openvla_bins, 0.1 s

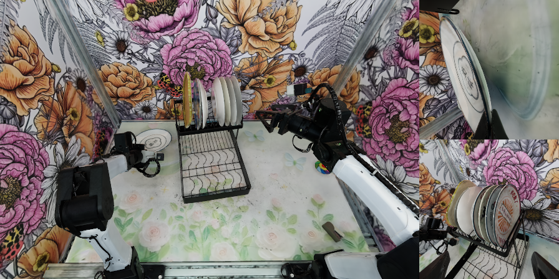R 189 -94 629, -70 -46 55, 70 -30 65, 92. L -299 64 894, 9 -5 99, -4 100 6, 5. Camera 794, 0 -65 -76

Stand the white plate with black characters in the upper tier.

128 128 128 128 128 128 254 128 117 121 138 129 130 0
